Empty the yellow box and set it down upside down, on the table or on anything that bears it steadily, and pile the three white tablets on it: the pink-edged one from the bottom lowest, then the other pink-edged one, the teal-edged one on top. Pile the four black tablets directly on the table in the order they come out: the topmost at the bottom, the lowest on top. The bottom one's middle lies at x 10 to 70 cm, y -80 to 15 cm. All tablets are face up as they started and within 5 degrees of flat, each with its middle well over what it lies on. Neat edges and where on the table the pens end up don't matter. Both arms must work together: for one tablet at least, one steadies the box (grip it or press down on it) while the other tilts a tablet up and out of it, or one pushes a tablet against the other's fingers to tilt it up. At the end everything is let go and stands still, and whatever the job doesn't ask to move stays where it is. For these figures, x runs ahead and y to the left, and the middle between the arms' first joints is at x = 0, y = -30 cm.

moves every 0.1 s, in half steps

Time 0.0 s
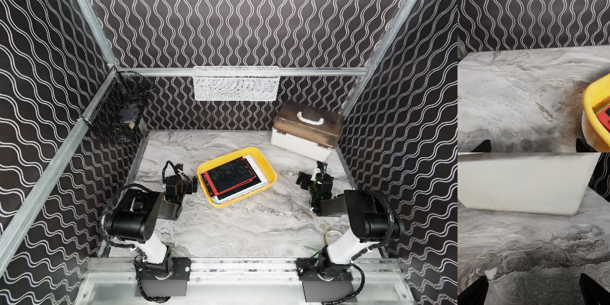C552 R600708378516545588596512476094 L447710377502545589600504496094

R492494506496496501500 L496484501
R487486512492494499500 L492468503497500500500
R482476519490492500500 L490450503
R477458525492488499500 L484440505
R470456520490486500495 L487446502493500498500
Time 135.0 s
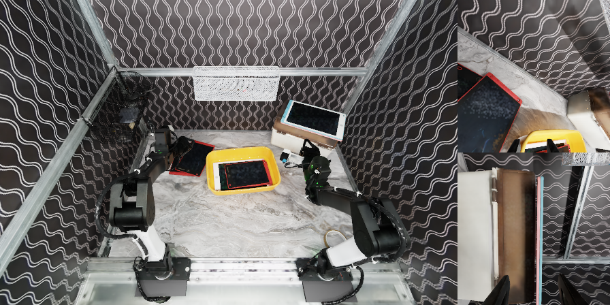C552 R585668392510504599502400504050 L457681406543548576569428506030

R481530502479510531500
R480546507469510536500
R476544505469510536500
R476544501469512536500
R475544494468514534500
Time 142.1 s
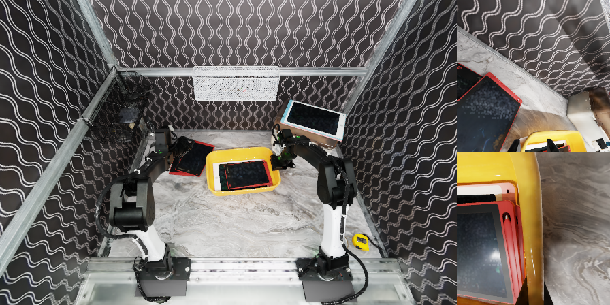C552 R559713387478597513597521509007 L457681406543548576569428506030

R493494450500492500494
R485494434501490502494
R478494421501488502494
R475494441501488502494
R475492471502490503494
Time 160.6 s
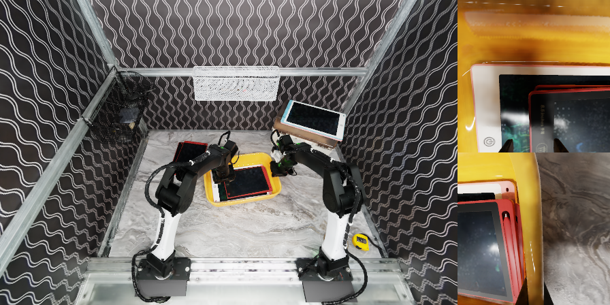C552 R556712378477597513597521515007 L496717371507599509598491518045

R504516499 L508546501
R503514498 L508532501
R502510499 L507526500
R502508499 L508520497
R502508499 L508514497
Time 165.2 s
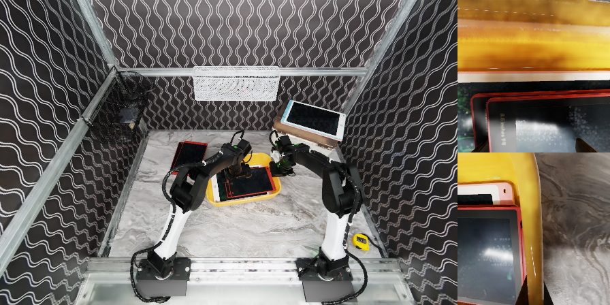C552 R557713379481597515597516515007 L511717375513599511598486517093

R492506493 L532450483501520464500
R492506493 L530444490507522470494
R494506492 L529440498513522475494
R494506492 L528436504529520478492
R492504493 L532434509541520479495
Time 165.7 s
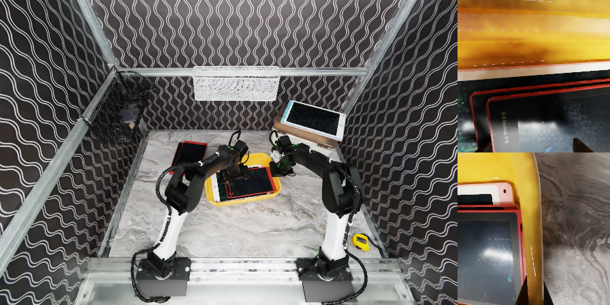C552 R557713379481597515598516515007 L511717374518598512598481510086

R492506493 L531430511551518481493
R492504493 L535428516559518485495
R492506493 L535422526567510482491
R492506493 L535416533574502479493
R492504493 L534416532572498476491
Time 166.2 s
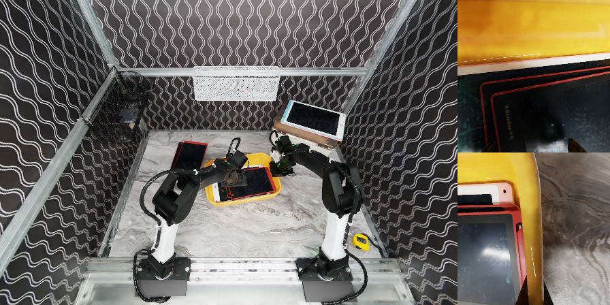C552 R557713379482597515598516515007 L509717370518592535598481502075

R492506493495502504494 L535416529571496474494
R491506492495502504494 L533414530554488469491
R491506492495502504494 L531412531539484463493
R491506492495502504494 L535406536530480457491
R491506492495502504494 L537402535529480453493
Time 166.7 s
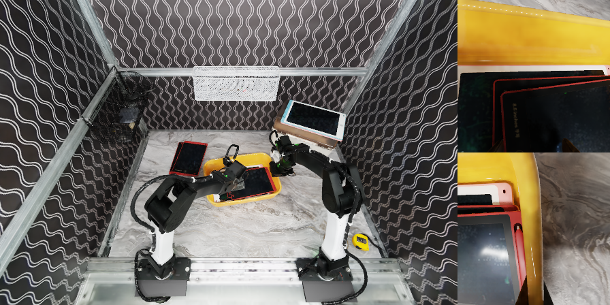C552 R557713379482597515598516515007 L507716370517584551597475508063

R491504492495502504494 L539394535523486445493
R491504492494502505494 L541388534520490437500
R491504492494502505494 L536386538519492436495
R490504490494502505494 L529388538517494437500
R490506490494502505494 L530398530517498450500
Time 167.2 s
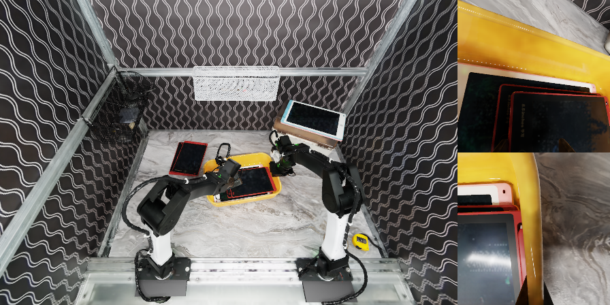C552 R557713379482597516598515516007 L507712372527579555588457519056

R490506490494502505494 L532410526517502460500
R490504490494502505494 L533418520517506470500
R490504490494502505494 L532422516517506472500
R490506490494502505494 L532422516518508474500
R490504490494502505494 L532422516518508474500
R490506490494502505494 L532422516518508474500
R490504490494502505494 L532422516518508474500
R490504490494502505494 L532422516518508474500
R490506490494502505494 L532422516518508474500
R490504490494502505494 L532422516518508474500
R490506490494502505494 L532422516518508474500
R490506490494502505494 L532422516516508475500
R490504490494502505494 L500500500500500500500
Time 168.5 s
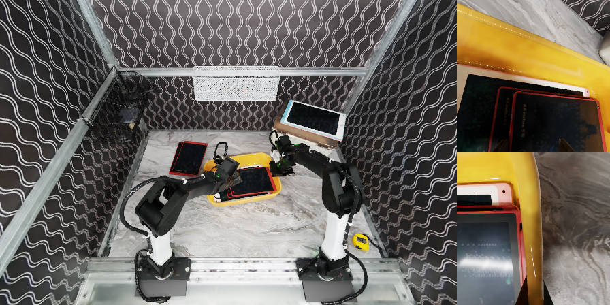C552 R557713379483597516598515516007 L507711373529578555586453521056

R490506490494502505494
R490504490494502505494
R490504490494502505494 L502486503
R490504490494502505494 L503476508506500495500
R490506490494502505494 L503474508506500495500
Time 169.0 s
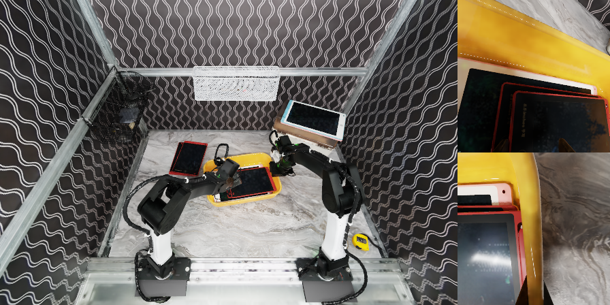C552 R557713379483597516598515516007 L507714372528580553587455522056

R490504490494502505494 L503474508506500495500
R490504490494502505494 L508468507506508495500
R490504490494502505494 L512462506509516496500
R490504490494502505494 L515450506512512493500
R490504490492502506494 L513442508516506491500
R490504490492502506494 L518436507515504484500
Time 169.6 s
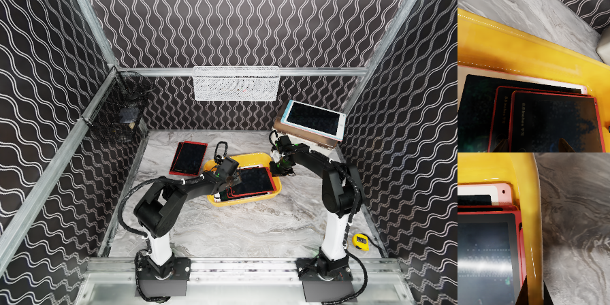C552 R557713379483597516598515516007 L507708373531577556586453518056

R490504490492502506494 L521436504515504476500
R489504488492502506494 L511446502511504472500
R489504488492502506494 L504456499507504467500
R489504488493502508494 L501472502503502475500
R489504488493502508494 L490486507502498486500
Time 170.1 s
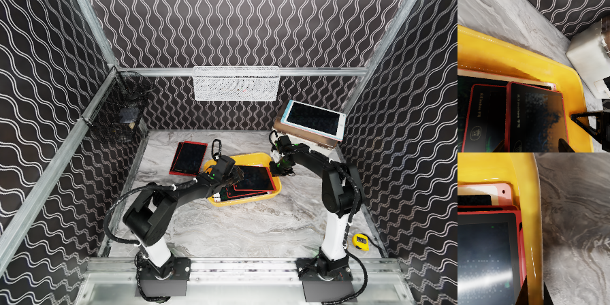C552 R557713379483597516598515516007 L512699371547567557577437511056

R490504490492502506494 L480500513502494499500
R492504489492502506494 L470508513501492504500
R492504489492502506494 L462512516500488510500
R493504488492502506494 L459514516500488510500
R493504488494502505494 L462514513500488510500
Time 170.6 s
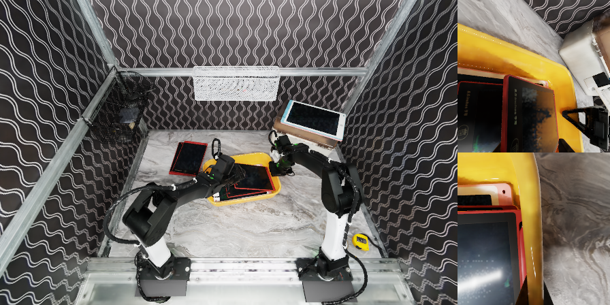C552 R556713379483597516598515515007 L513698371551565556574434509056

R495504486494502505494 L467514510500490510500
R495504486494502505494 L476508508502492509500
R498504487494500505494 L484504505500494507500
R498504487494500505494 L490502503501496504500
R498504487494500505494 L494500502
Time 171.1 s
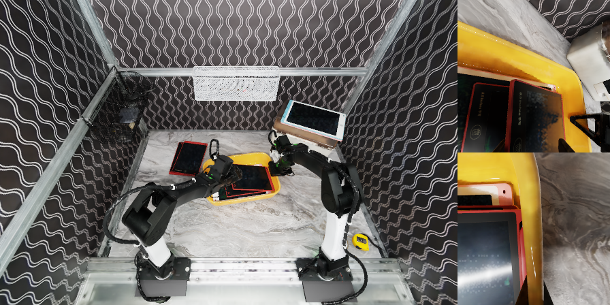C552 R556713379482597516598515514007 L510699372546567558576437513056

R499504488494500505494
R500504487495500504494
R500504487495498504494
R502504489494498502494
R502504489
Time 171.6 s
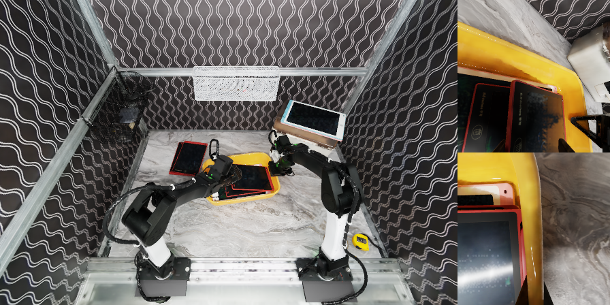C552 R556713379481597516598517514007 L510699372545567559577437513056

R502504489
R502504489
R503504490
R502504493
R502504493
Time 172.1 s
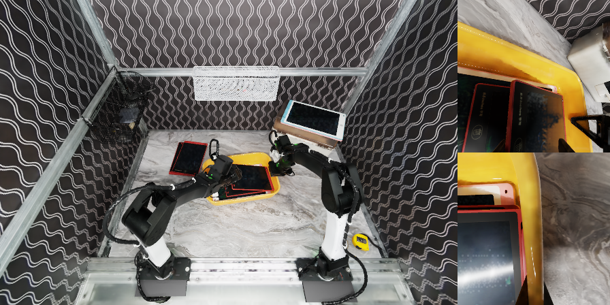C552 R555713379480597516597518514007 L509699372545567559577437513056

R502504493
R502504493
R502504493
R502504493
R502504493
R502504493
R502504493
R502504493
R500502493496500501494 L506490501500506487494
R498502494493500500494 L511480502499512476494
R498502494493500500494 L511474504499514466492
R498502494493500500494 L512470506501514462494
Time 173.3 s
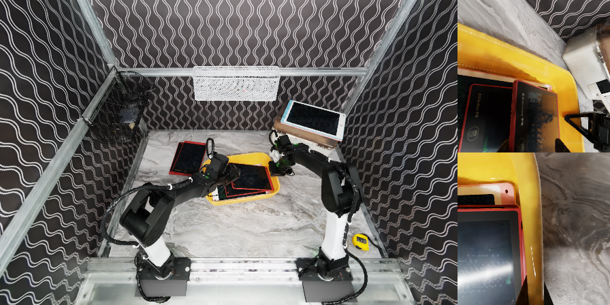C552 R555713379479597515597519514007 L509698373553564556571431511047

R498502494 L512470503503514458492
R500502493 L514470502504512452495
R500502493 L511470502504512449493
R500502493 L509466506506510448495
R500502493 L519474508508506451493
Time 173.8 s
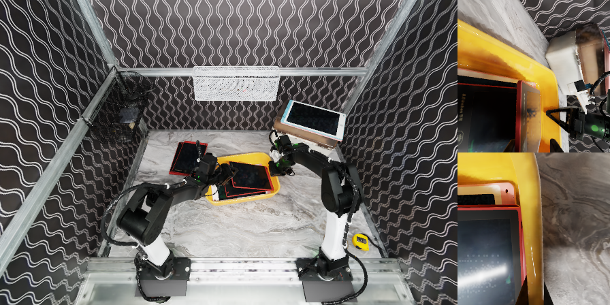C552 R555713379479597515597519514007 L509695373570547554552415507036

R500502493 L530486510508502454495
R500502493 L532506506503502468481
R500502493 L525520503498502481483
R500502493 L517518502497502490491
R500502493 L514518499498502494500
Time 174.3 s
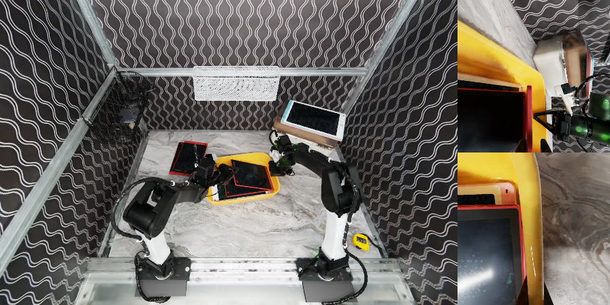C552 R555713379479597515597519514007 L511694375575536556540408505017

R500502493 L513522498
R500502493 L511530494495502496483
R500502493 L508534494493502498483
R500502493 L508536494493502498494
R498502494 L516516495496506495495
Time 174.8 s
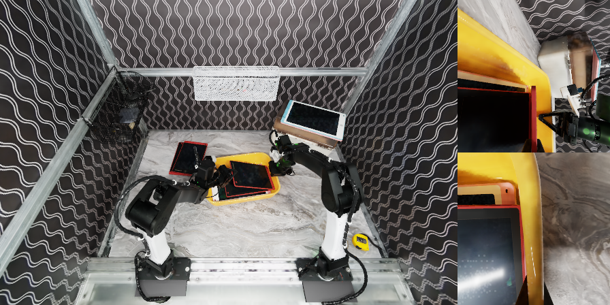C552 R555713379479597514597519514007 L510698375574538556541409507005

R498502494 L518512494498506494500
R498502494 L518512494498506494500
R498502494 L518512494498506494496
R498502494 L518512494498506494496
R498502494 L518512494498506494496
R498502494 L517510492496506495496
R495502494 L516508491496504495496
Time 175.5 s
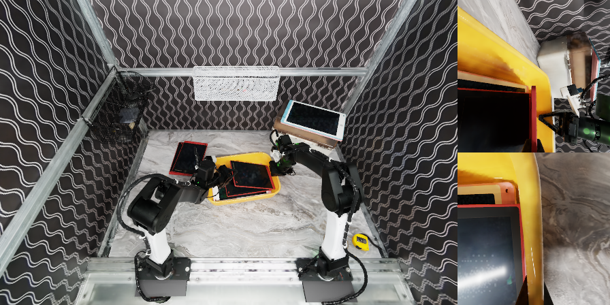C552 R556713380479597514597519514007 L510698376574536556540409506005

R494502492 L516506491495504496496
R494502492 L514506489495504496496
R494502492 L516506491495504496496
R494502492 L516506491495504496496
R494502492 L516506491495504496496
R494502492 L516506491495504496496
R494502492 L514506489495504496496
R494502492 L516506491496504498496
R494502492 L516506491495504496496
R494502492 L489502486497504492496
R494502492 L464496482497506490496
R494502492 L433470478499506473496
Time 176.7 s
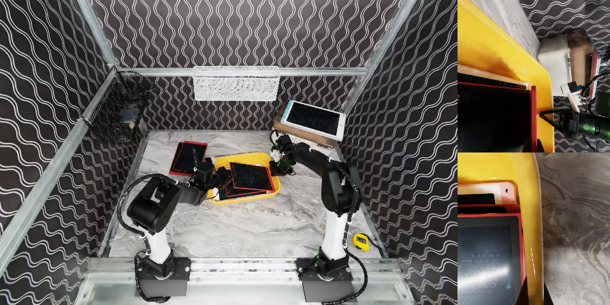C552 R556713379478597514597520514007 L508700373576535554538408506005

R494502492 L411438479504504462496
R494502492 L402406486509498456496
R495502494 L408382492515496451496
R495502494 L422390504520484460496
R495502494 L426416511518472471496
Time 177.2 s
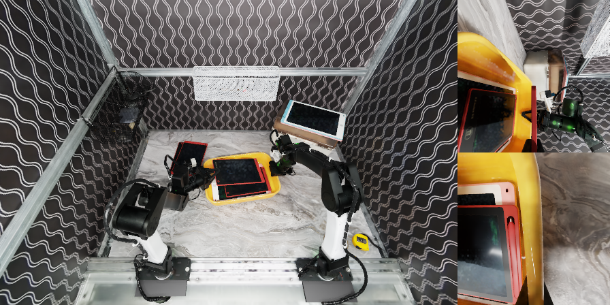C552 R556713379478597514597520514007 L490690372578516560515401507005

R495502494 L429444522514462482496
R497502492 L421460532510452487496
R498502494 L416468541508444491496
R500502493 L410472543508440494496
R500502493 L410474543509438496496
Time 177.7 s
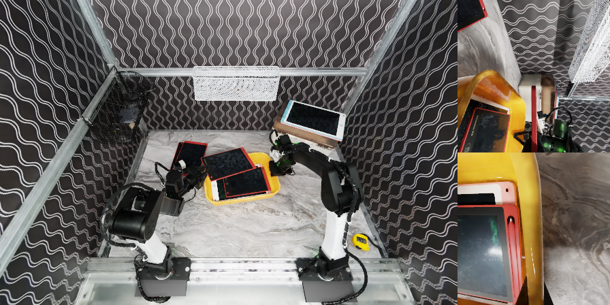C552 R555713379478597514597520514007 L478687376562511577508401508005

R500502493 L407476546509436498496
R500502493 L405478544509434498496
R501502494 L404480542509434498496
R504502495 L405482540509434498496
R505502496 L406486538506434498496
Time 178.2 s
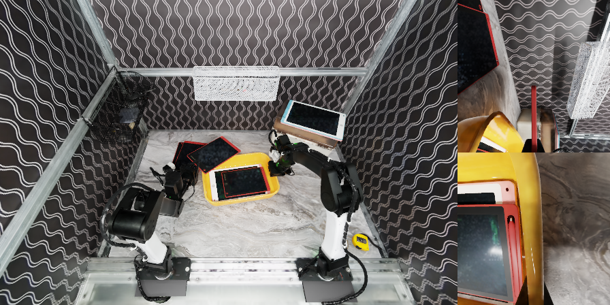C552 R554713379478597513597520514007 L465687383533510594507401508005

R505502496 L405494537504434499496
R505502496 L405498540504434499496
R506502498 L406496541504434499496
R506502498 L407490543507434500496
R506502498 L409496539507434500496
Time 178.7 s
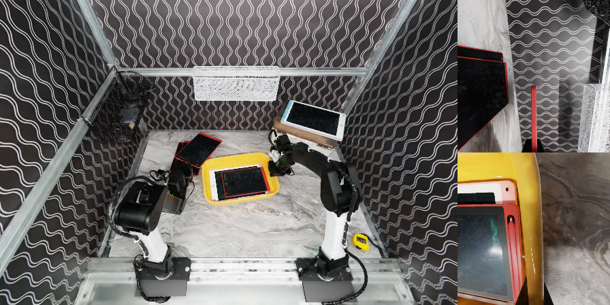C552 R554713379478597513597520514007 L451691390499513599505401513005

R506502498 L411504535506438501496
R506502498 L428504524504450499496
R506502498 L445508514503464500496
R506502498 L460508507503474500496
R506502498 L470514507503480500496
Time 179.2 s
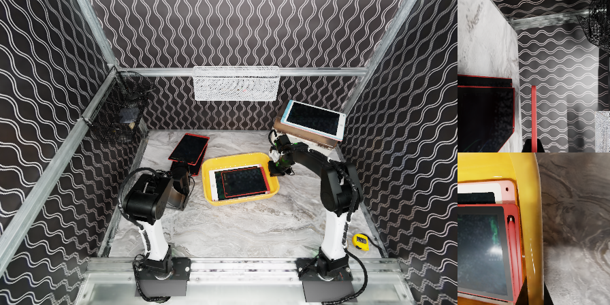C552 R554713379478597513597520514007 L443697393479515597505401517005

R506502498 L473514508503484500496
R506502498 L479506509504486499496
R506502498 L479498509504486499496
R506502498 L480494510506488498496
R506502498 L482496509506488498496
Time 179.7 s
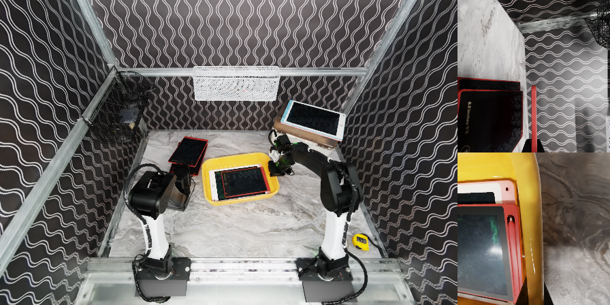C552 R554713379478597513597520514007 L442701393477518596505402519005

R505502496 L480502507504488499496
R503502498 L482500506504488499496
R504502499 L482492506504488499496
R503502498 L482484506507488500496
R504502499 L482482506507490500496
